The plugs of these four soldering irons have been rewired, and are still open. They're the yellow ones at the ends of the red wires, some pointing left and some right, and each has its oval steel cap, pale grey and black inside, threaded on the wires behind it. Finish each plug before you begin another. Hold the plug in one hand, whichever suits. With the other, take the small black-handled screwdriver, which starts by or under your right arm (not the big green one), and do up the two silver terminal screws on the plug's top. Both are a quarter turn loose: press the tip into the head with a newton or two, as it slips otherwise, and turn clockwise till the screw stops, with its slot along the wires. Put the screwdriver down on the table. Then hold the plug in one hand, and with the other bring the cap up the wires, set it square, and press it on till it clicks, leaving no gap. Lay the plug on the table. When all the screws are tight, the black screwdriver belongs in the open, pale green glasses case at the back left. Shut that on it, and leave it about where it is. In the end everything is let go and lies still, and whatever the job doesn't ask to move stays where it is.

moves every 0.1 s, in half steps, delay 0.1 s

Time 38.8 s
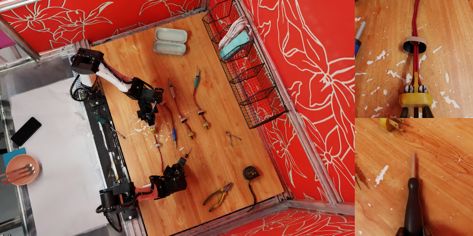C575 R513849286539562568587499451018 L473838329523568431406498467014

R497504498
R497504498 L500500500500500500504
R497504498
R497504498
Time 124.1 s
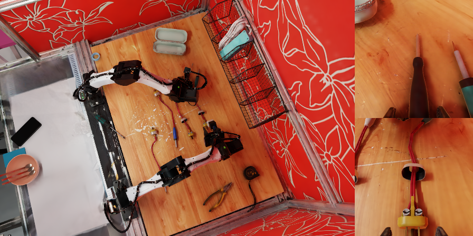C575 R545844335469549581593499536039 L519846402525558578595503468039

R496532499497500505492 L506504506
R496532499497500505488 L506504506497500501494
R496532499497500505492 L504504505497500501494
R496530499497500505491 L503504502497500501491
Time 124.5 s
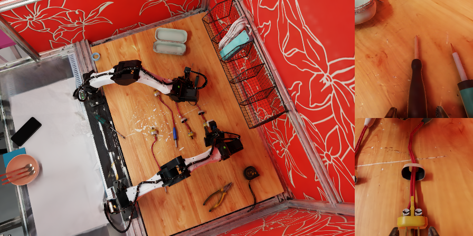C575 R546844335469549581593499536025 L520846403525558578595502468034

R496530499497500505495 L500504500499500502494
R494528498497500505493 L501504498499500502491
R496520499498500503495 L499504497499500502494
R496510499497500501493 L498502499500500500489
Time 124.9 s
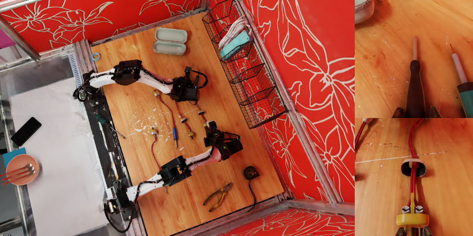C575 R545847335468549581593501536016 L520847403525559577595502468023

R498504499498500499495 L498500499500500500492
R498502499498500499494 L497500501500500500488
R498502499498500499495 L497500501500500500489
R498502499497500501495 L498500499500500500490
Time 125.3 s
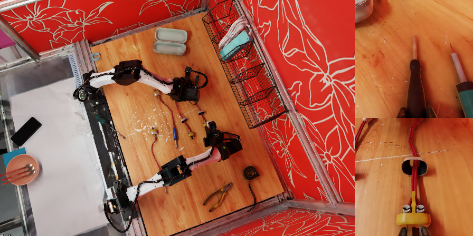C575 R545847335468549581593501536014 L520847403525559577595502468018

R498502499497500501504
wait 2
R498498499497500493500 L498484499
R498496499499500487500 L498466499
R497492498498500477500 L494416477480506494490
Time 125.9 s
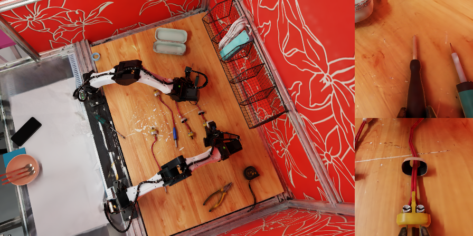C575 R545847335469548582593499536014 L520847403525559577595502468018

R495486497499502468500 L489366455459510490490
R497482498498502460500 L486336419434516480490
R503478499498504456500 L484328394421518472490
R512476500500504452500 L482358375412520471490
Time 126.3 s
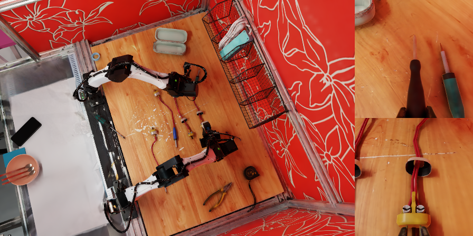C575 R541847334474552581592489537014 L519832398530572563593493464018

R513474502502504453500 L478394366407522474490
R514470500503504452500 L476424362403524479490
R514466500503504452500 L472438364402524481490
R513464499506504451500 L473444370402524478490
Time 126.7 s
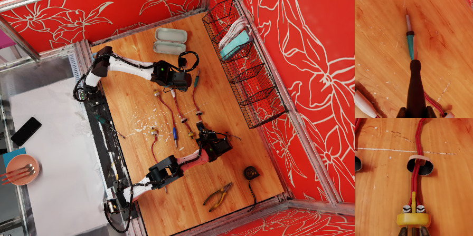C575 R540846334485557581589473536014 L515816381544586525587466464018

R514460500506504451500 L482440371399524474490
R515456503507502449500 L493438373398522469490
R515452503508502448500 L502436377396522465490
R517450504507502445500 L510446380396520462490
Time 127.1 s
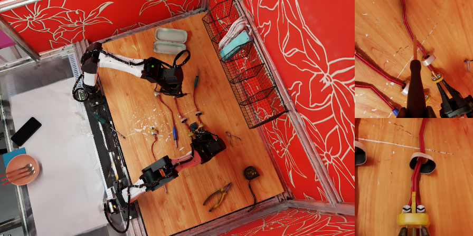C575 R538846333498560580583456535014 L509816363549584476581446479018

R517446504509500446500 L517452380395522460490
R518444505510500449500 L536470399402520457490
R519444508511500454500 L548482419407520456490
R522444507511498464500 L557478446433514460490
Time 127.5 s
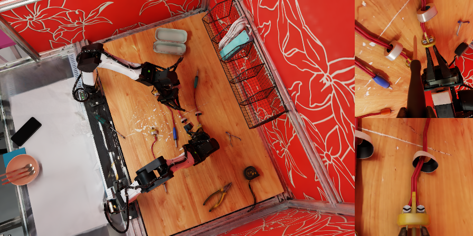C575 R537845332508560580575444535014 L508822351553564443577436499018

R524444511510498473500 L551478462457512467490
R524444511510498478500 L535454473475510472490
R519444510510496481500 L525440480483508475490
R518444509512496482500 L515450484487506480490
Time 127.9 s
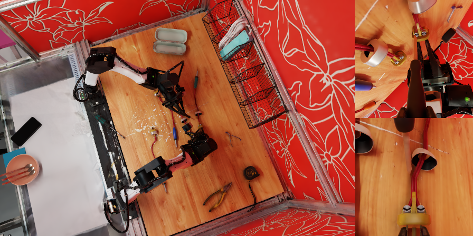C575 R537845332512560579572440535014 L513826347556547432572431511018

R515448510511496483500 L510460488491506485490
R513458509510498488500 L509464489492504487490
R508476506506498494500 L507468490493504488490
R503490502 L506472492494504491490
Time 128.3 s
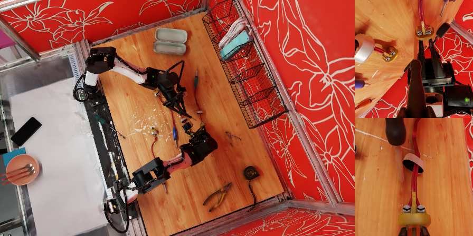C575 R539839333516556581567433533014 L514824346557543430569429512018

L504478493496504492490
L503484495
L504488498
L503492499
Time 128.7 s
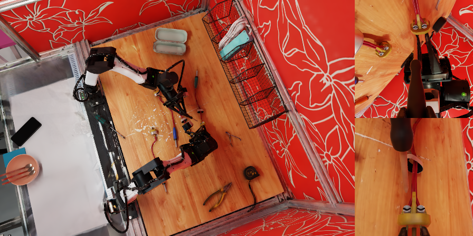C575 R539838333516555582566432533014 L514821345557540428567427512018

L502494501
R498506499 L502494501
R498506499 L502496501
R498506499 L502496501
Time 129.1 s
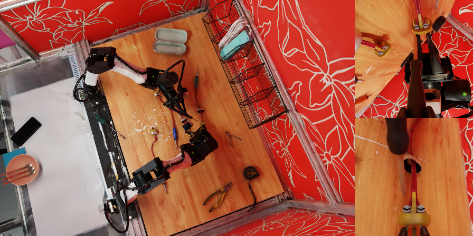C575 R539837334515554583566432533014 L514821345557539428567427512018

R498506499 L502496501
R498506499
R499504497
R499504497
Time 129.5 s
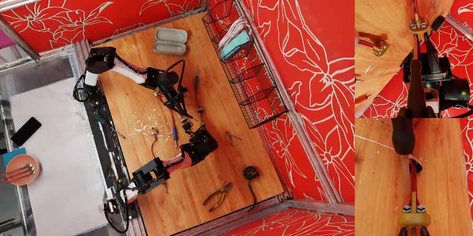C575 R539837333515555582566432533014 L515821345557539428566426513018

R498504499
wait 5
L507506497501502503490
L512512493499504504490
L514514493
L512528493498504506490
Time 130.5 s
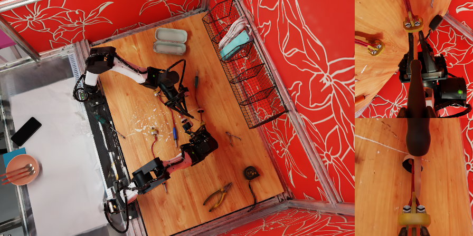C575 R539837333515555582566432533014 L517818344557537427565425513018

L503540495499502509490
L501542496501502510490
L499532497500502507490
L499528497500502507490
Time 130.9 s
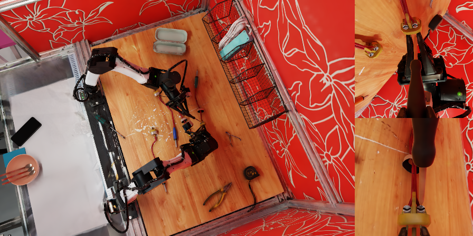C575 R539837333515555582566432533014 L517819344557538427566426512018

L499528497500502507490
L499528497500502507490
L498526496501502506490
L497516498
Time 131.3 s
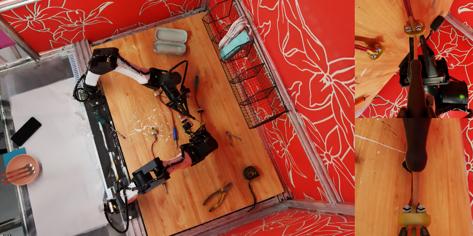C575 R539838333515555582566433533014 L518822344556539427567427512018

L498504499
hold
hold
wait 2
L504506498499500502490
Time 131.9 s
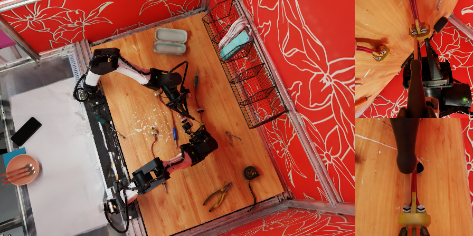C575 R539838333515555582566433533014 L517823344555540426568428512018

L506514494
L507514497
L504508498
L504498501
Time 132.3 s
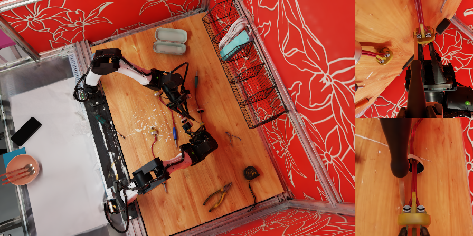C575 R539838333515555582566433533014 L518826344554541426570429512018

L504494501
L504494501
L504494501
L504494501
L503494499
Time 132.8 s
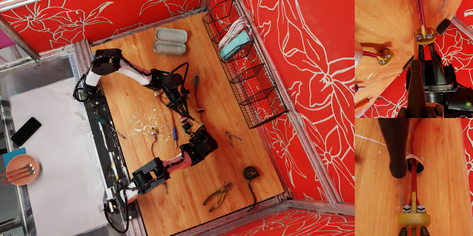C575 R539838333515555582566433533014 L518825344554541426569429512018

L503496499
hold
hold
L491488503
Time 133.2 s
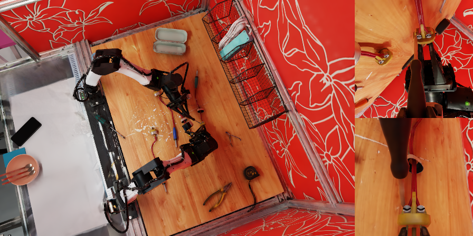C575 R539838333515555582566432533014 L518825344554540426569429512018

L478480507
L480480506
L479480503
L483480503
L483486503
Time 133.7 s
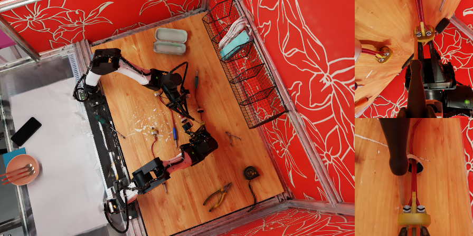C575 R539838333515555582566432533014 L517824344555540426569429512018

L483488503
L484486502
L489488502
L493492503
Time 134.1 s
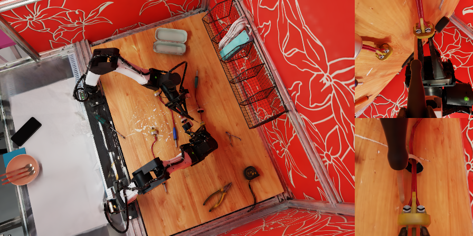C575 R539838333515555582566432533014 L516822344555539426568428512018

L493504503
L494510501
L496508502
hold
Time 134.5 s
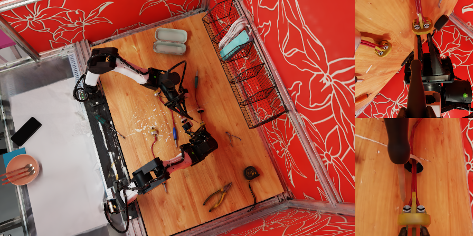C575 R539838333515555582566432533014 L515822344554540426569429512018

hold
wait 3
L508500498498502499490
L514502497499504497490
L516504498
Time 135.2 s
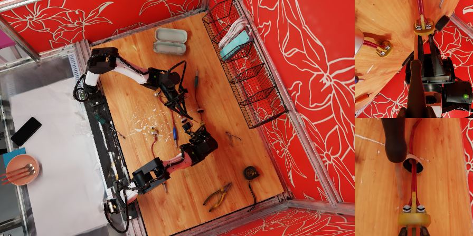C575 R539838333515555582566432533014 L515822344554540426569429512018

L517506497
L517510497
L517516497
L515516495
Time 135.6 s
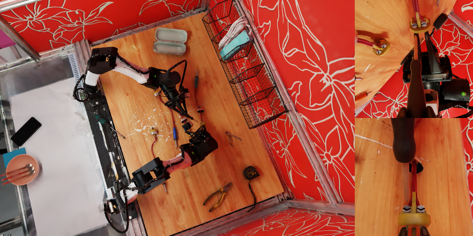C575 R539838333515555582566433533014 L516821344554539425568428512018

L514518497
L514516497
L512516496
L509512497
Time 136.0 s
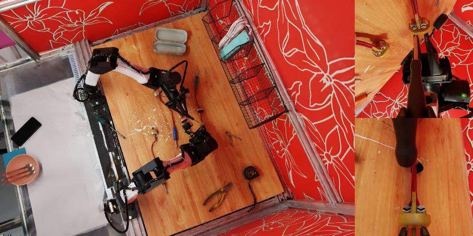C575 R539838333515555582566433533014 L517823344554539425569428512018

L506506499
L504498498
L503496499
hold
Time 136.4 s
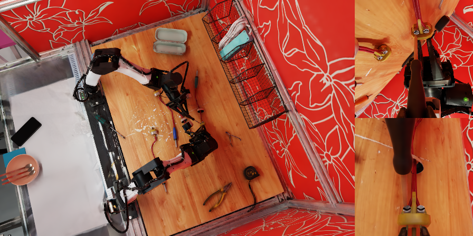C575 R539838333515555582566433533014 L517823344553540425569428511018

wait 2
L506506499
L511512498
L508512498
L504508501
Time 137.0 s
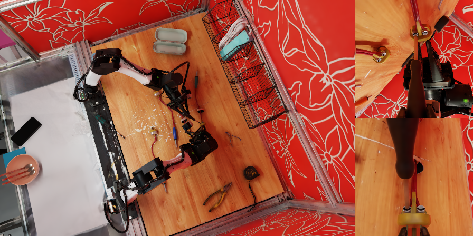C575 R539838333515555582566433533014 L518824344554539425568428511018

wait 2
L504504498
L509508497
L509508497507506497490
L506506499515510495490
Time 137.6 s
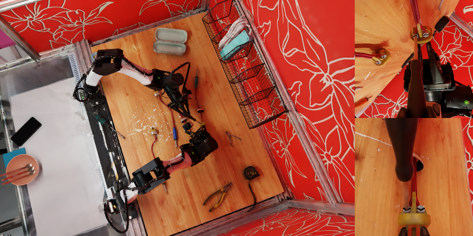C575 R540838333516555582567433533014 L519825343553539425568428511018

R498498503 L502506501530520491490
R496498507 L499506502542530487490
R494498506 L496508502552538484490
R491500506 L493510503555542481490
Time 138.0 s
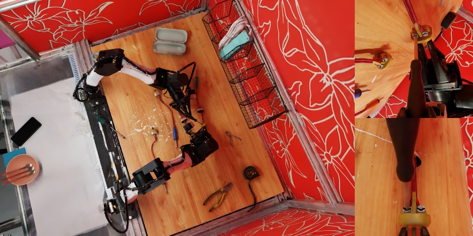C575 R541838332518555582566432532014 L521824343547546424565425495018

R491500506 L491512503558544478490
R489502505 L489512505560544477490
R489502505 L490512508560544477490
R489502505 L490512508563544477490
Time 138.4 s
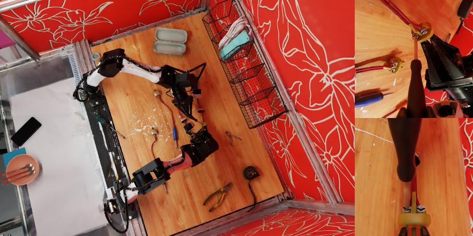C575 R541838332518555582566432531014 L521824342536560428554424464018

R489502505 L490512508563544477490
R489502505 L490512508563546477490
R492500504 L492510509560546477490
R493500503 L493510510560546477490
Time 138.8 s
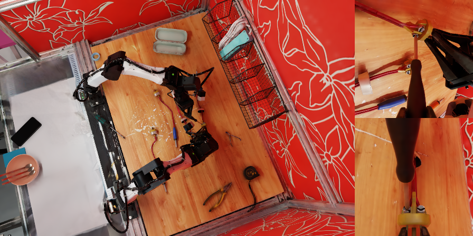C575 R541838332517555581566432532014 L521824342528575439535434434018

R495498504 L493508510560546477490
R497498505 L496508509561546476490
R498498503 L498506511561546476490
R501496503 L501506510561546476490
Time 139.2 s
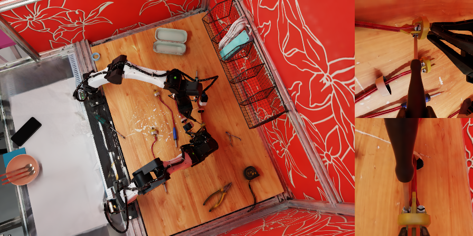C575 R540838332516556582567433532014 L520824341523587458509455411018

R501496503 L501506510560546477490
R502498501 L503506509560546477490
R503498502 L503506509551540481490
R503498502 L503506509544534484490
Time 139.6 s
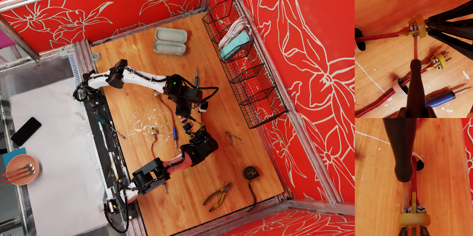C575 R540838332515555582567433533014 L519824341524593474487476404018

R503498502 L496500509535526487490
R504498501 L490492512528520490490
R504498501 L481484514520512492490
R506496499 L473478516513506494490
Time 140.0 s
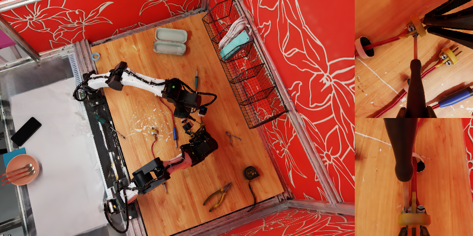C575 R539839333515556582567434533014 L519824341527595484472492404018

R507492500 L466466516509504497490
R512492496 L464458515508502496490
R517494492499506494500 L468462512505500496490
R521496490497508493500 L473466511505500496490
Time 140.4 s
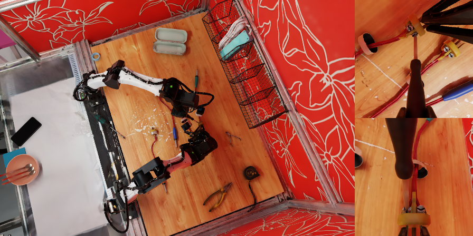C575 R537838334511554583567434534014 L515823342527595486471494405018

R521496490497508493500 L476466511494490501490
R518498490496508495500 L476470511481480507490
R515498491498506496500 L474468514461462515490
R512498493 L473464516444448523490
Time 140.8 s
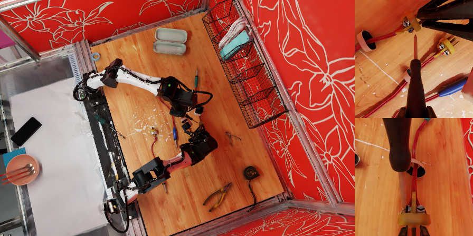C575 R538838334513555583566433533014 L514822342526595480475487404018

R508498496 L479458517433438525490
R505498496 L482456512427434526490
L488458500422434528490
L495462489420434526490
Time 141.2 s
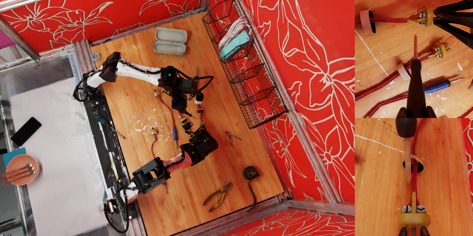C575 R539838334515555582566433533014 L514820347524588459508456411018

L503466485420436526490
L507470483420436526490
L511468483419436525490
L513466484417434524490
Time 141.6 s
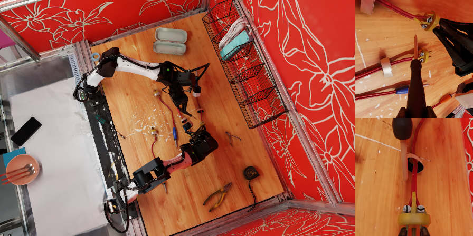C575 R539838333515555582566433533014 L514822347528575441538434435018

L517462485416434522490
L523456487417434520490
L528452487422438516490
L530450491427442512490
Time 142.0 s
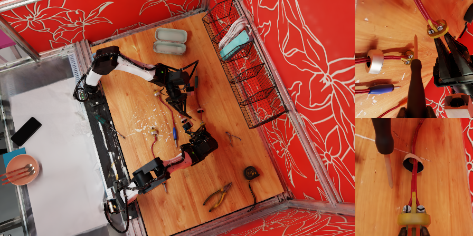C575 R539838333515555582566433533014 L515826346540557428564427478018

L528448494449460505490
L525446495467476500490
L522448495480486494490
L509464497488492497490
